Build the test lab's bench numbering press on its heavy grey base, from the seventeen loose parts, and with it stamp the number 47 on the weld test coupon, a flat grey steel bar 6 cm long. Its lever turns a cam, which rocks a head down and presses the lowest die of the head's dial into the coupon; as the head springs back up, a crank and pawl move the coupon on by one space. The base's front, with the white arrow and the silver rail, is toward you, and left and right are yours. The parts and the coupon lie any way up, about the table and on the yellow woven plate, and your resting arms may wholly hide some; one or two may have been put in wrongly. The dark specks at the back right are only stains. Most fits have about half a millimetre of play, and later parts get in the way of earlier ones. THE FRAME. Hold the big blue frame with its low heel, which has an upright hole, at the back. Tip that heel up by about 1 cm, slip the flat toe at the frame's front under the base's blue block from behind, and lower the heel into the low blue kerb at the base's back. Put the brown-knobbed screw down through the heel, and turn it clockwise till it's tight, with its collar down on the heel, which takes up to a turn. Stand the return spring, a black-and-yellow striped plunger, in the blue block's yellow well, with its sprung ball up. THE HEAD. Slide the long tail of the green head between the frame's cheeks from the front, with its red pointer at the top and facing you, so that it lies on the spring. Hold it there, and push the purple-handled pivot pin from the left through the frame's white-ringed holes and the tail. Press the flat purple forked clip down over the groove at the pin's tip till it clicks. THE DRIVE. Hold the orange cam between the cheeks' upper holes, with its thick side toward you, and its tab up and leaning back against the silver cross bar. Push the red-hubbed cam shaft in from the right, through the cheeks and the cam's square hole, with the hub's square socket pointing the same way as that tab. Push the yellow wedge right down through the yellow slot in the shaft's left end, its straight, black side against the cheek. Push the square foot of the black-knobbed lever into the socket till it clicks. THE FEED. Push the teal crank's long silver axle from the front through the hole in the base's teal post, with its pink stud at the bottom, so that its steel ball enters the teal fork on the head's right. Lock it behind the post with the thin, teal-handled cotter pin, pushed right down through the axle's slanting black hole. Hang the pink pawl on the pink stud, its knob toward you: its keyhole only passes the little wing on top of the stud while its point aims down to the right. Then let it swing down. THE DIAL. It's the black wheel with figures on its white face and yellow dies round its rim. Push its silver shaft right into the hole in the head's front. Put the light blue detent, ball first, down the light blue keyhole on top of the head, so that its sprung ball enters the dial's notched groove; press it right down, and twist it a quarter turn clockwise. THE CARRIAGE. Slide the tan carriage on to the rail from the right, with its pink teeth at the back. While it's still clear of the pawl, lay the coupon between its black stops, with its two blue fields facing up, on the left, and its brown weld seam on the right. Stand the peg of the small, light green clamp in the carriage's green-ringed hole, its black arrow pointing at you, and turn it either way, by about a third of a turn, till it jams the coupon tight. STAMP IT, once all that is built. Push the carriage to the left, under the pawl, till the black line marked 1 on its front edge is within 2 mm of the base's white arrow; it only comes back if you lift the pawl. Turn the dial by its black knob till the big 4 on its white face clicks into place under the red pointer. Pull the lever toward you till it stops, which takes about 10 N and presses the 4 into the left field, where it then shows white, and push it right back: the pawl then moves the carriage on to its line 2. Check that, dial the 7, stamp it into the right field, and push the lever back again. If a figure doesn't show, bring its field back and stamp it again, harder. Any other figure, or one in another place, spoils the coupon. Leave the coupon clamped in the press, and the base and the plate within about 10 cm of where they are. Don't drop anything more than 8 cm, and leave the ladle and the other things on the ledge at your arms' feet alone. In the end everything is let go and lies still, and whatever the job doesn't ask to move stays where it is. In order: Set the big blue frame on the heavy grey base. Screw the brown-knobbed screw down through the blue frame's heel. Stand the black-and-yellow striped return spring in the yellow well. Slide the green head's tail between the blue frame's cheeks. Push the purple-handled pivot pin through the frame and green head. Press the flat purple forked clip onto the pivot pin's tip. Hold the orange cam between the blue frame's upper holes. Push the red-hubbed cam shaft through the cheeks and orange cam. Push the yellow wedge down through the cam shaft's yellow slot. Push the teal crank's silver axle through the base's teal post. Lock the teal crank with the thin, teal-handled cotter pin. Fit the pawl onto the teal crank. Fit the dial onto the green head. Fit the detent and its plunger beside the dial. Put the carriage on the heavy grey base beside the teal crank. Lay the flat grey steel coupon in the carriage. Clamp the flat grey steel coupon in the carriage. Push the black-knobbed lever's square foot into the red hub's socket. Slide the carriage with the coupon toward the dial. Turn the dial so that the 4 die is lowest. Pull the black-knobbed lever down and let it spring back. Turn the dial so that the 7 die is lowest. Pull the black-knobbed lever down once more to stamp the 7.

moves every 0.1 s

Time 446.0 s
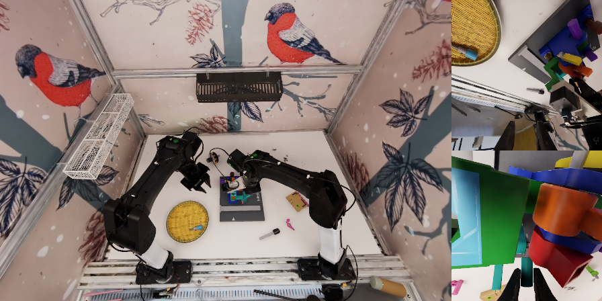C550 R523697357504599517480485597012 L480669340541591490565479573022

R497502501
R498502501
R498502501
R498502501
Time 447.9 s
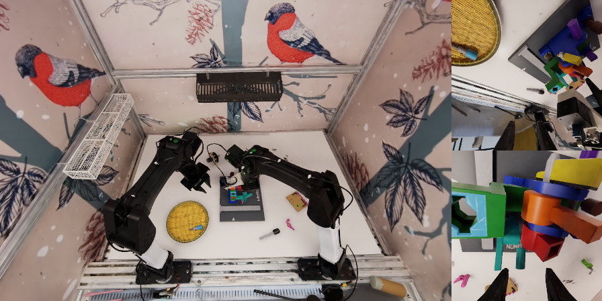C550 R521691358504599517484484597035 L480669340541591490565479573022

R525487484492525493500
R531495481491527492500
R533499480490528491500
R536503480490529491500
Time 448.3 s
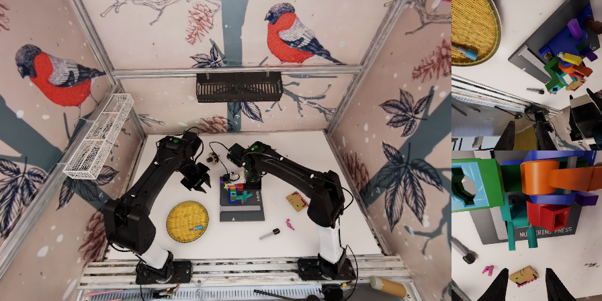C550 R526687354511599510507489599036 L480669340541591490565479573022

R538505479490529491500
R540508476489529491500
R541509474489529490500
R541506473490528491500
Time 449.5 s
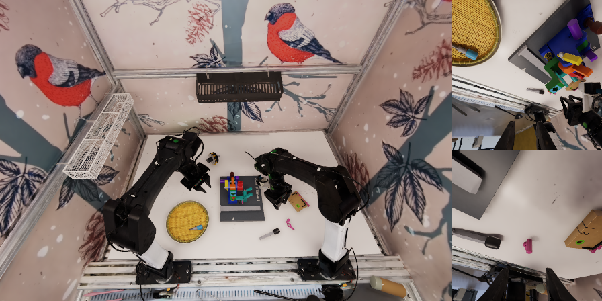C550 R557701338523592469578502562036 L480669340541591490565479573022

R516504486496517496500
R514504487496516496500
R515505485495516496500
R514503487495513497500
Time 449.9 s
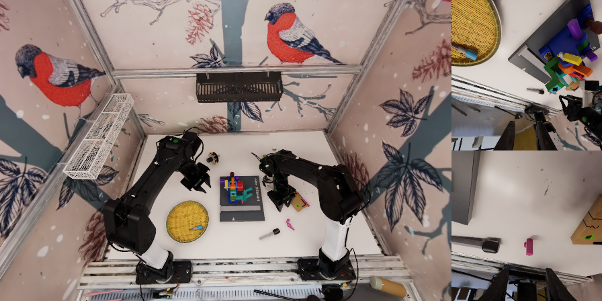C550 R560704336519591463588501547036 L480669340541591490565479573022

R512502488495512497500
R510502488495511497500
R510503487495510496500
R510504486494510496500
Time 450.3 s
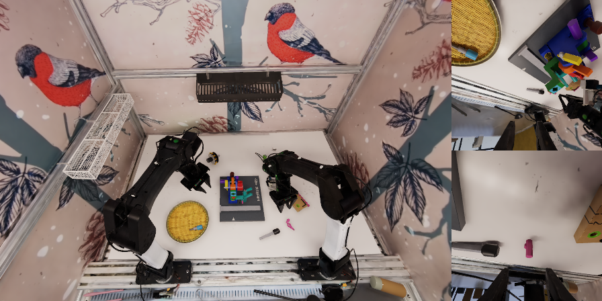C550 R562706335516590460592500538036 L480669340541591490565479573022

R511505487494510496500
R510504487494509496500
R509502488494507497500
R507501488494504497500
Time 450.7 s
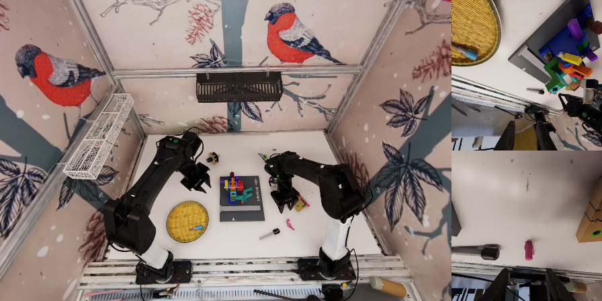C550 R563707335514590459595499531036 L480669340541591490565479573022

R507500488494502497500
R507500488494502497500
R507500488494501497500
R507499489494501497500
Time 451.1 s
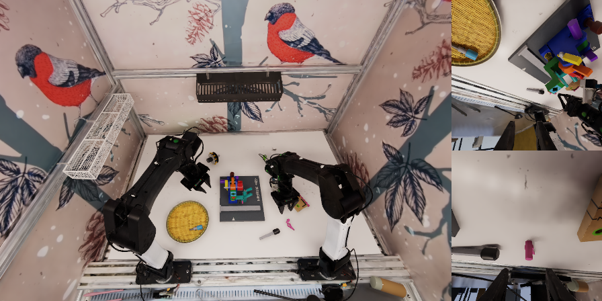C550 R563707334514590458595499530036 L480669340541591490565479573022

R506499491495500498500
R505499493496500498500
R503499495497500499500
R501499497
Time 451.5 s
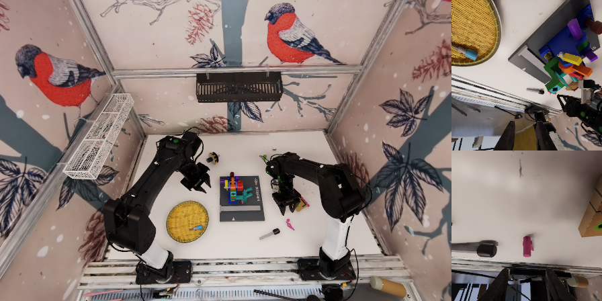C550 R565707332515588455596498529036 L480669340541591490565479573022

hold
hold
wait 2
R501505498499499500500
R502510495
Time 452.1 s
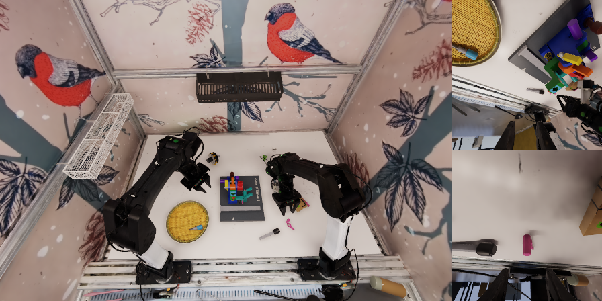C550 R565707331516587453596498529036 L480669340541591490565479573022

R503514492498498499500
R502516494499497500500
R500516498502497501500
R499516500503497502500
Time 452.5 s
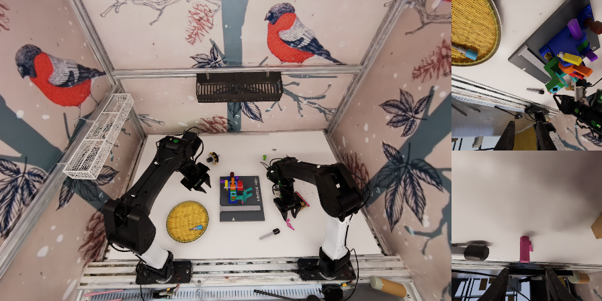C550 R567711327518584449596497529036 L480669340541591490565479573022

R498512503504498502500
R497510505504498502500
R497510504504498502500
R498510503503498502500
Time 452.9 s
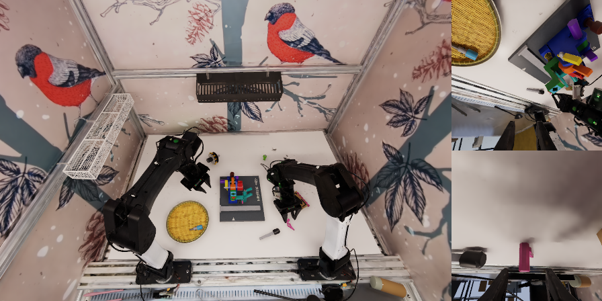C550 R567713326518585450596498529036 L480669340541591490565479573022

R498511501503498502500
R498511502503498502500
R498510502503498502500
R497508504503498502500
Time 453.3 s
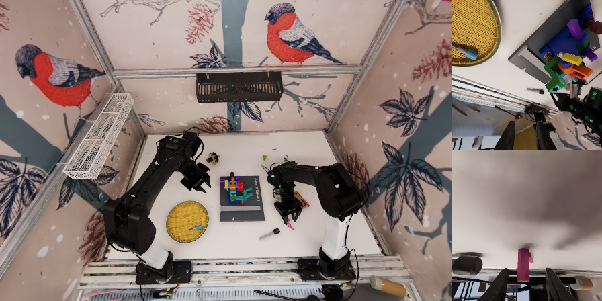C550 R568715325518584449596498529036 L480669340541591490565479573022

R496506505503498502500
R496505505503498502500
R497504504503498502500
R497504504503498502500
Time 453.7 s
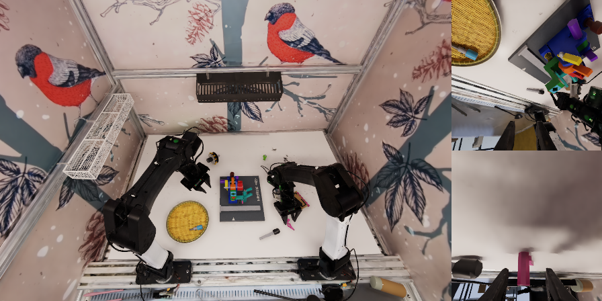C550 R568716325517585450596498529036 L480669340541591490565479573022

R497503503502498501500
R498501503
R499500502
hold
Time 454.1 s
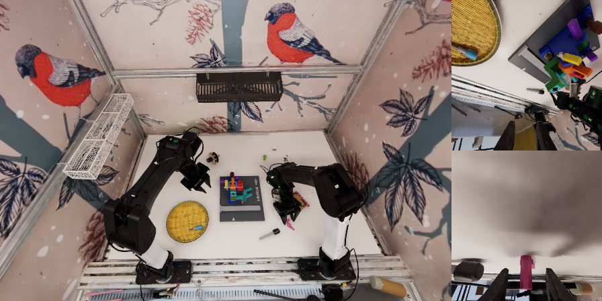C550 R567717326517586452595498531036 L480669340541591490565479573022

hold
hold
R500500501501500500465
R500500501501500500465
R500500501501500500485
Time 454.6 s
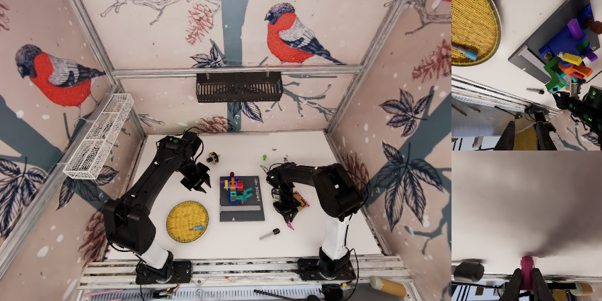C550 R567717326517586452595499531010 L480669340541591490565479573022

R500499501500500500491
R500499501500500500491
R500499501500500500491
R500491501
R500483501
R500475501
R501468500
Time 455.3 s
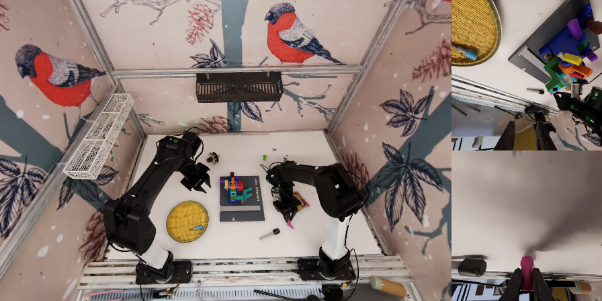C550 R566715327517586452595499531010 L480669340541591490565479573022

R502472498
R502479497
R503487496
R503490497
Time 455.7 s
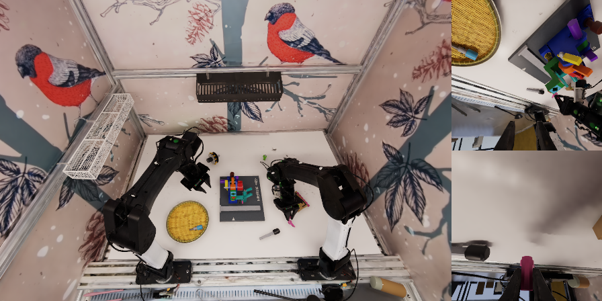C550 R566711327517586452595499531010 L480669340541591490565479573022

R502491498
R502492499
R501493499
R500494500
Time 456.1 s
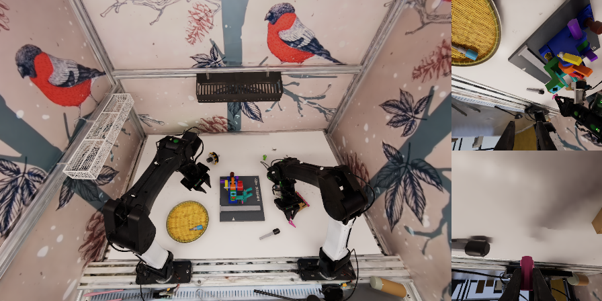C550 R567709326517586452595499531010 L480669340541591490565479573022

R500497500
hold
hold
hold
R498490504506497494491
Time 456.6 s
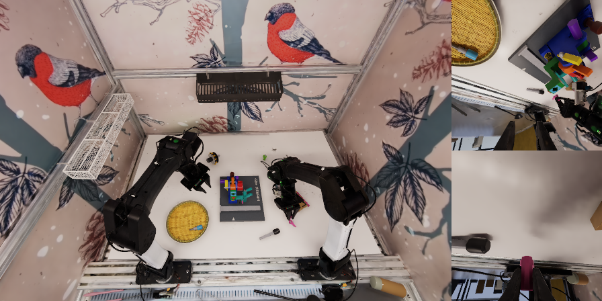C550 R567708326517586452595499531010 L480669340541591490565479573022

R497480508511494489491
R494472511516492485491
R495471511519493483491
R496474510520495482491
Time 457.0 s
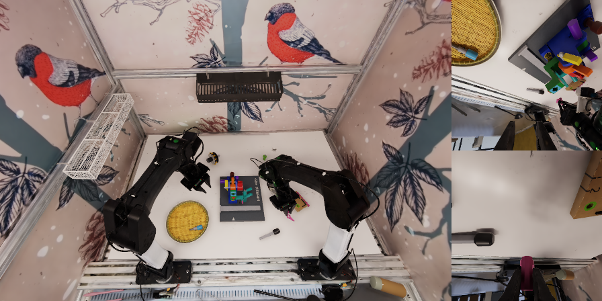C550 R563700329531590468590483541010 L480669340541591490565479573022

R496478511521496482491
R493481513524497483491
R491482514526497485491
R488484514528498488491
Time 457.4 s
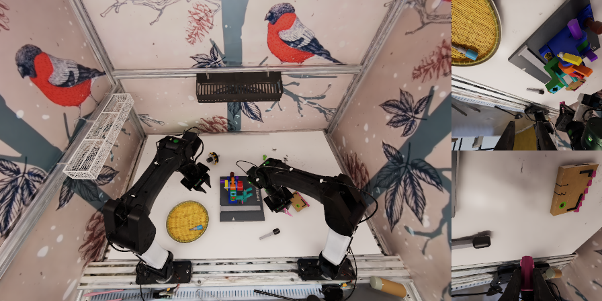C550 R559695331546588490582462543010 L480669340541591490565479573022

R485486515530498490491
R482489516531498493491
R479491517532498495491
R475494517533498498491
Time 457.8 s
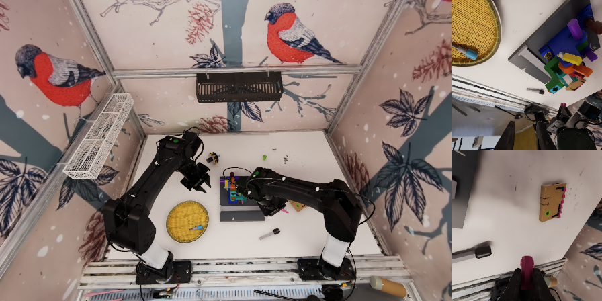C550 R553691332553583514575446538010 L480669340541591490565479573022

R471497518535497501491
R467501518535497504491
R465505517535497505491
R465510516534497506491
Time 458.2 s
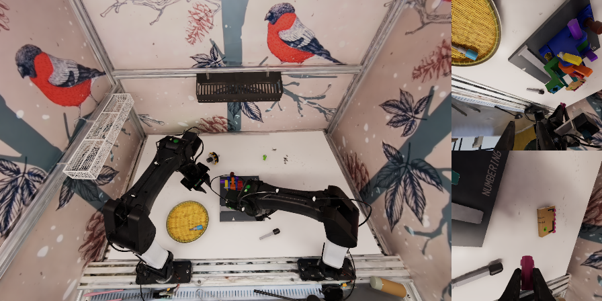C550 R544689333549577540574439527010 L480669340541591490565479573022

R464515514534497507491
R463519512533497509491
R461520511533496511491
R459522510533496514491
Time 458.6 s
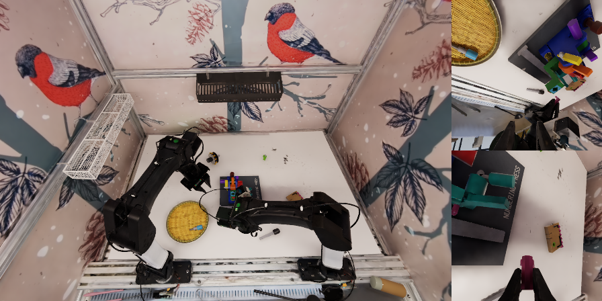C550 R534694333542567562576437516010 L480669340541591490565479573022

R458523510533496515491
R459525508531495517491
R462523508529495518491
R470518507524496516491
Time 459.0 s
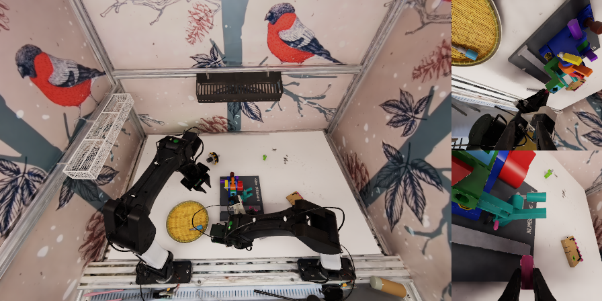C550 R524701333531555578581442509011 L480669340541591490565479573022

R472515508522497516491
R476514508519498514491
R479514507518498513491
R484511506515498510491
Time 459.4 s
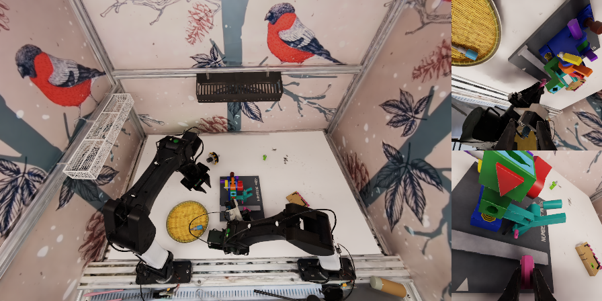C550 R519704334523548585586449505011 L480669340541591490565479573022

R489507509512499508491
R492505511510500507491
R494504514508500505491
R496504514507500503491
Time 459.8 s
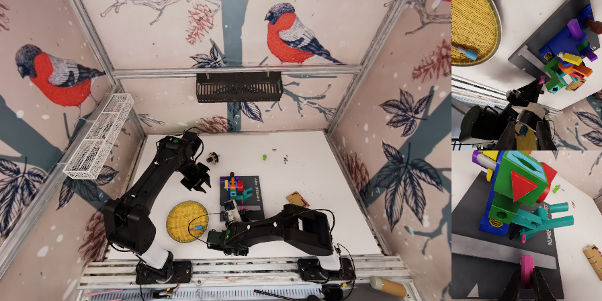C550 R516705335520546586588453504011 L480669340541591490565479573022

R497503516507500502491
R497502515507500503491
R497502511507500503491
R497501508507500503491
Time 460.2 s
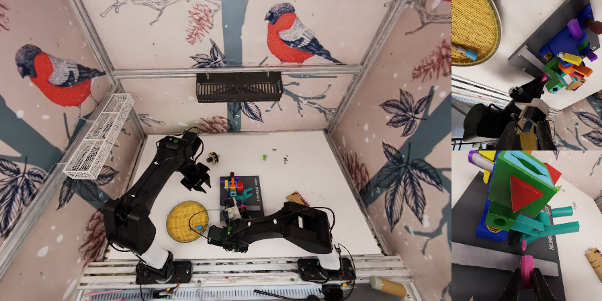C550 R516706338520546586588453504011 L480669340541591490565479573022

R497500506507500503491
R498499506507500503491
R498499506507501503491
R499499506507501503491
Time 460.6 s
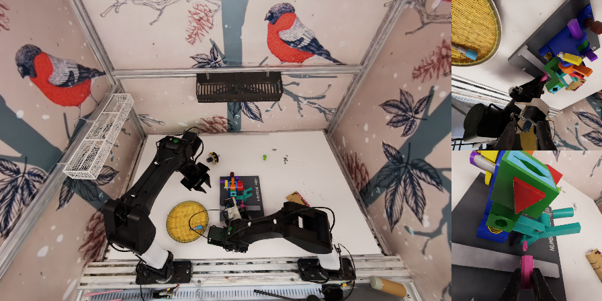C550 R516706338520545587588453504011 L480669340541591490565479573022

R498499505506501503491
R499501504505501502491
R499502502503501501491
R500503501
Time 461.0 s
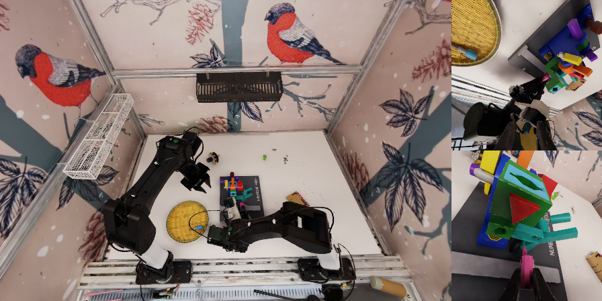C550 R516705339519541589589455501011 L480669340541591490565479573022

R501503500
hold
hold
hold
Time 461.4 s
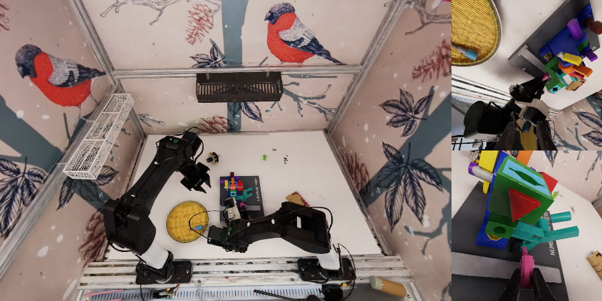C550 R516706339520540589589455501011 L480669340541591490565479573022

R500502501497501500491
R500504502495501501491
R500506503493502501491
R499508503491502501491
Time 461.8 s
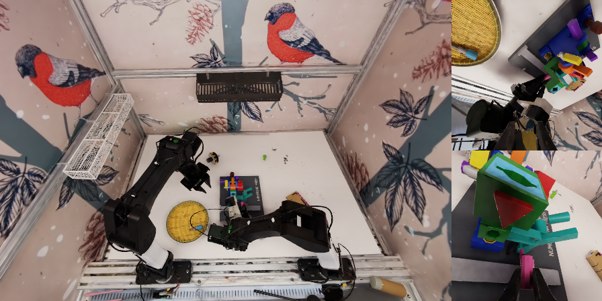C550 R517706340521541589589455499011 L480669340541591490565479573022

R497507500491501501491
R496505499492500501491
R496504499494500501491
R496503498494500501491
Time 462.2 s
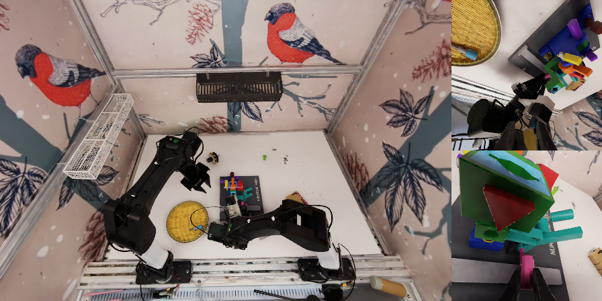C550 R517707341522544587590456499011 L480669340541591490565479573022

R496503498495499500491
R496503498495499500491
R496502498496499500491
R497501499497499500491
